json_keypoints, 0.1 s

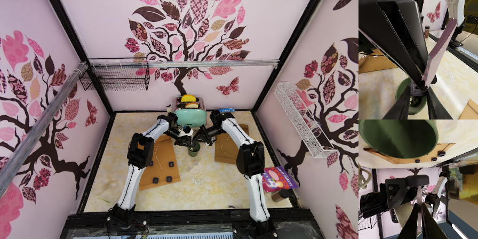R 392 -5 178, -31 88 -37, -95 -31 6, 9. L 397 8 130, -29 -88 -37, -95 30 1, 30. Camera -85 39 907, 65 5 -76, 8 -100 0
{"right": {"points": [428.3, -109.9, 223.1, 405.3, -0.3, 177.5, 377.8, -9.2, 179.3]}, "left": {"points": [431.6, 113.6, 175.3, 373.6, 15.3, 130.7, 421.1, 0.1, 130.3]}}

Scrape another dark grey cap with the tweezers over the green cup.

{"right": {"points": [424.8, -119.3, 223.7, 397.1, -11.4, 178.0, 378.1, -16.8, 181.0]}, "left": {"points": [432.8, 115.7, 175.7, 380.5, 15.2, 131.6, 417.9, 3.5, 131.4]}}
